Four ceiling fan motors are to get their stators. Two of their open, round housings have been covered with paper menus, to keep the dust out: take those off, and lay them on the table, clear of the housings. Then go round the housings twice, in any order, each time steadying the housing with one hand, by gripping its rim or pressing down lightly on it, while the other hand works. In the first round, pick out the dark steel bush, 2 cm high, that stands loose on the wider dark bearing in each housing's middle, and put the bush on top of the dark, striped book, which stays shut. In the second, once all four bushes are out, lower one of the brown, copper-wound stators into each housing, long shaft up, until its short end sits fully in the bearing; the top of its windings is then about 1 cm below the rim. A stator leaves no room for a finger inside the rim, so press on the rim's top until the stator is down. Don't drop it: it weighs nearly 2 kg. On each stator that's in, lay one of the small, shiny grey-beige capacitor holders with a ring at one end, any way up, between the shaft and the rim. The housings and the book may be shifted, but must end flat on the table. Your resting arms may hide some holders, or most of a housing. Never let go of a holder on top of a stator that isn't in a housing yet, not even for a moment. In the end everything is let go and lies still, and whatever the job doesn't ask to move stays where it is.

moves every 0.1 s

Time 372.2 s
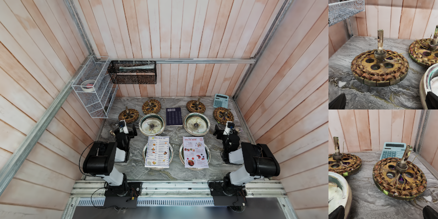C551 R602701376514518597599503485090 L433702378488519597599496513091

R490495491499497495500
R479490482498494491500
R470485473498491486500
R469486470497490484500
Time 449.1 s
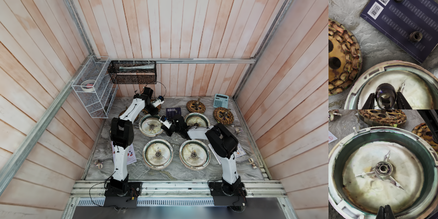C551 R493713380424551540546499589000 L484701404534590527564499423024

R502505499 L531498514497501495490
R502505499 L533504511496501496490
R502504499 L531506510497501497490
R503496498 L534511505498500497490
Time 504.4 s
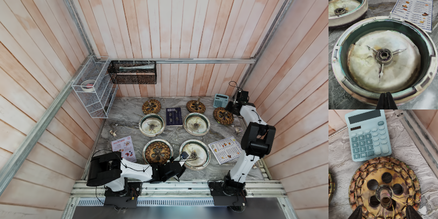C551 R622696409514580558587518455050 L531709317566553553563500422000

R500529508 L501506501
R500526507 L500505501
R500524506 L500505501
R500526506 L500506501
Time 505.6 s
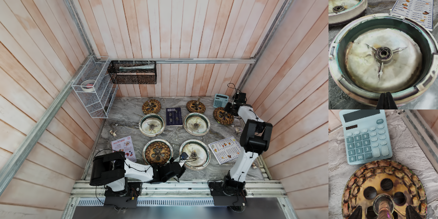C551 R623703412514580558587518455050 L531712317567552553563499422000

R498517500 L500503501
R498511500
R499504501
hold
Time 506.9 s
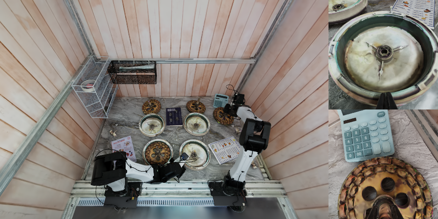C551 R622707413512581557588518456015 L531712317566553554563500422000

R503473504503501499486
R504468505503501499490 L500501500
R504464505504501498490 L499502500
R504461506506501498490 L499502500
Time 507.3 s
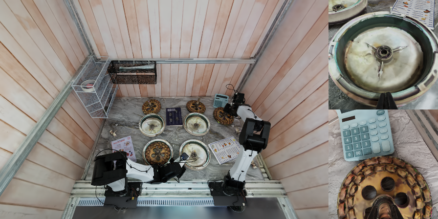C551 R622707413512582555588517456015 L531713317566552554563500422000

R504459507508501498490 L499502500
R504458509509502498490 L499503500
R505457511510502498490 L499503500
R505456512511502498490 L498503500
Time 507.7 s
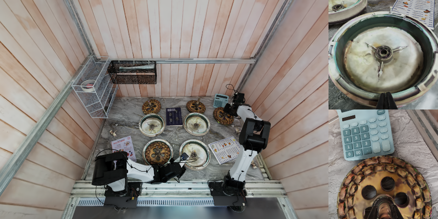C551 R622707413512582555588517456015 L531713317566552554563500422000

R505454513512502497490 L498503500
R506453515512502497490 L499503500
R506452516513502497490 L500502500
R507451517514502497490 L500502500
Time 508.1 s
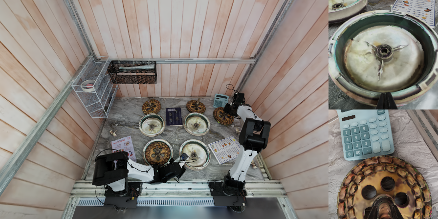C551 R622707413512583555588517456015 L531713317566552554563500422000

R507451517514502497490
R507451517514502497490
R507451517514502497490
R507451517514502497490
R507451517514502497490 L499502500
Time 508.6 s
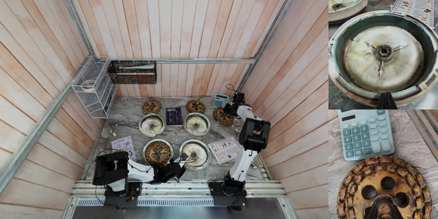C551 R622707413512583555588517456015 L531713317566552554563500422000

R507451517514502497490
R506452517514502497490
R506453519515501497490
R506453521516501496490
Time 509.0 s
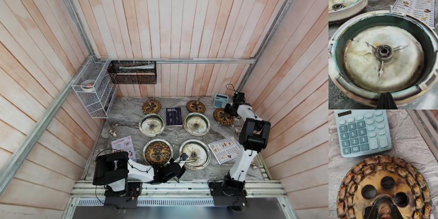C551 R622707411512585551588515454015 L531713317566552554563500422000

R506454522517500496490
R506454524518500496490
R505455525519500496490
R503458523518499497490
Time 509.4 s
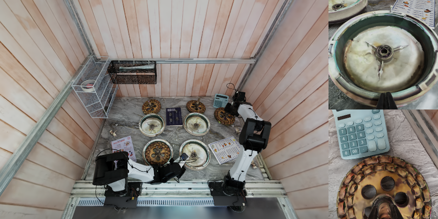C551 R623705411513584552587515453015 L531713317566552554563500422000

R502462521516499497490
R502468519514499497490
R502476518512499498490
R501484516510499498490
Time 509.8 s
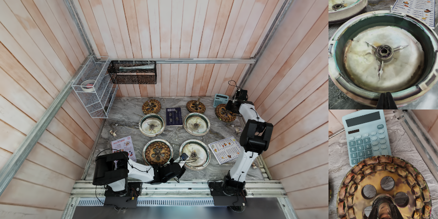C551 R623698413515580558588517455015 L531713317566552554563500422000

R501491515508499499490
R502493514508499499490
R503493514507500498490
R503493514507500498490
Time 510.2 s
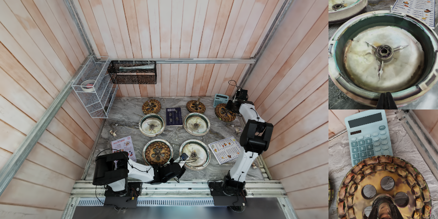C551 R623697413514580559588518455015 L531713317566552554563500422000

R503493514507500498490
R504493513507500498490
R504489514508500498490
R504485515508500498490 L500502500
R504476515508500498490 L500503500
R504468515508500498490 L500503500
R497461508508497497490 L499503499
R491459501509493497490 L499503499
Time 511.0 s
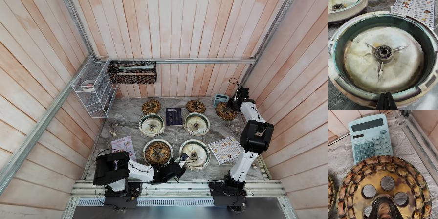C551 R623693414514579559588518456015 L532713317567551554563500422000

R483461488508489496490 L499503499
R476460478506485496490 L499503499
R478468482506487497490 L498503499
R474477480505485497490 L499503499
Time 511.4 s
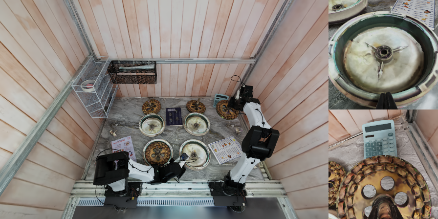C551 R619681407511577563592517464015 L532713317567551554563500422000

R471488479504484497490 L498503500
R475500484502485498490 L498503500
R472503481501484498490 L498503500
R469501481502483497490 L499503499
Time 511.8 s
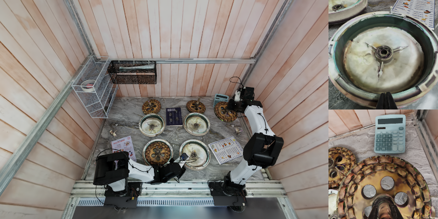C551 R612678399504577563596515475015 L532713317567551554563500422000

R473500484503485497490 L499503499
R469497482504483497490 L499502499
R467497481505482498490 L499503499
R471500485505484498490 L499502499
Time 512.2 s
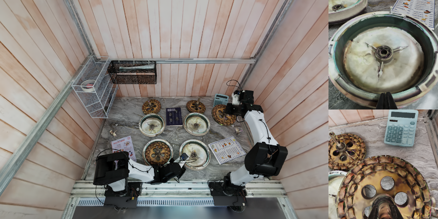C551 R604674390499577564599511488015 L532713317567551554563500422000

R468504483503483498490 L498502500
R466507482502482498490 L499502500
R470510486502483499490
R467511482501482499490
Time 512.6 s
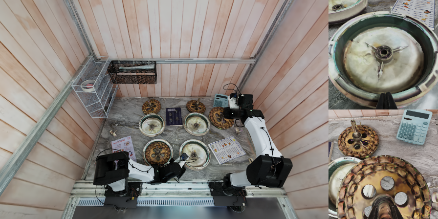C551 R596672381493576565600508500015 L532713317567551554563500422000

R465512480500481499490
R469512485501483499490
R466512483500482499490
R464514483500481499490
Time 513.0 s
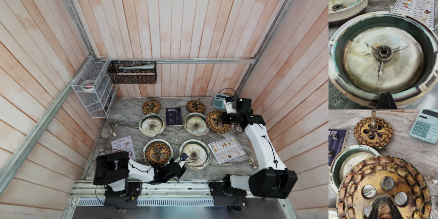C551 R588670372487575564599505514015 L532713317567551554563500422000

R468515487500483499490
R466516485499482500490
R465517483499482500490
R469518487499484499490
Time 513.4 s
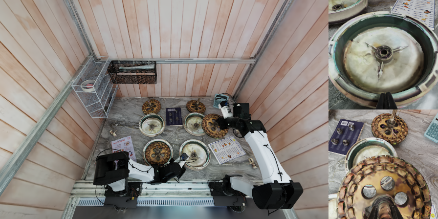C551 R580669363480575563596503527015 L532713317567551554563500422000

R466518485498483499490
R464518484498482499490
R468519489498484499490
R467521487498484499490
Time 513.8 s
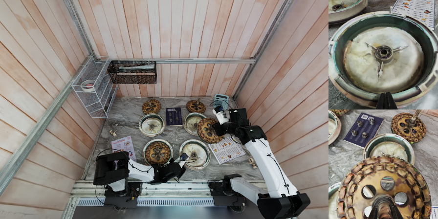C551 R571668354472574561591501541015 L532713317567551554563500422000

R466522486498484498490
R470523491498486498490
R467525490497486498490
R466527490497487498490
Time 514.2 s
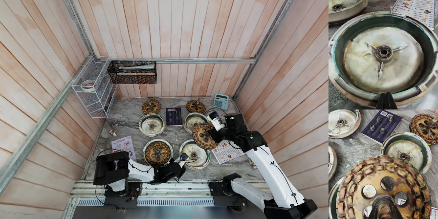C551 R562669345464574557584499554015 L532713317567551554563500422000

R471527495498489498490
R469532494498490498490
R470535496498492498490
R474533502499494498490
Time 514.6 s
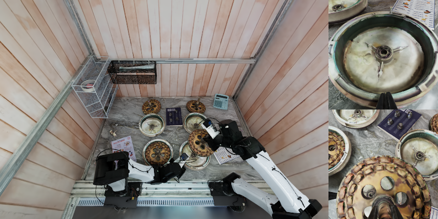C551 R555674336459576551577499564015 L532713317567551554563500422000

R473531506499497500490
R474527512
R475523515502502501490
R476521516503502502490
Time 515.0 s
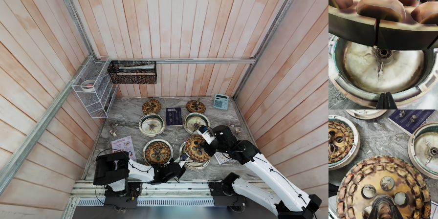C551 R551679332458577547575500567015 L532713317567551554563500422000

R479520517503502502490
R481519518503503501490
R484517519502503500490
R484518519502502500490
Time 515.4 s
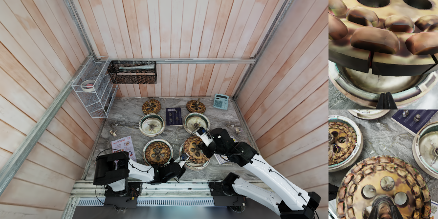C551 R549681331457577547575502566015 L532713317567551554563500422000

R485519520503502500490
R485519520503502500490
R486518519503501499490
R487516519
